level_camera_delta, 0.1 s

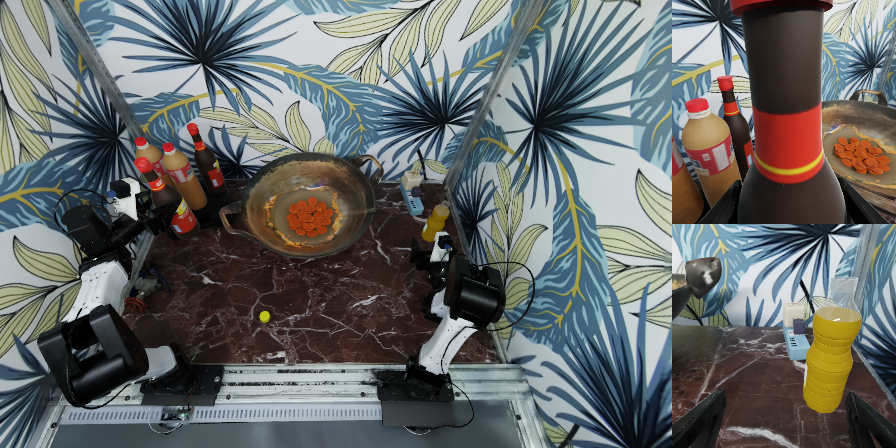R 321 783 516, -5 5 100, 100 1 5, 86. L -418 597 509, 50 3 87, 87 0 -50, 66. Camera 902, 3 81 59, 100 -4 0

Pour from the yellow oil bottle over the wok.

R533511519499512499499 L463504533498482498459
